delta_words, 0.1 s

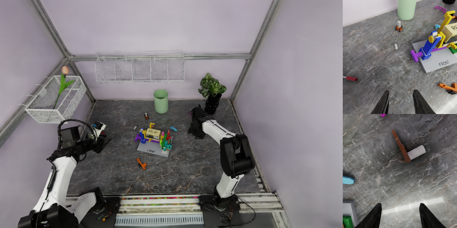R 153 809 501, -5 94 34, 93 17 -33, 56. L -348 695 397, 40 62 68, 86 1 -52, 31. Camera 878, 0 77 63, 100 0 0

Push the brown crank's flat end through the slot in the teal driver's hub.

R right 22 up 2 away 30 tipaway 14 ccw 10 tipright 4 open 1 L right 0 tipaway 0 open 1
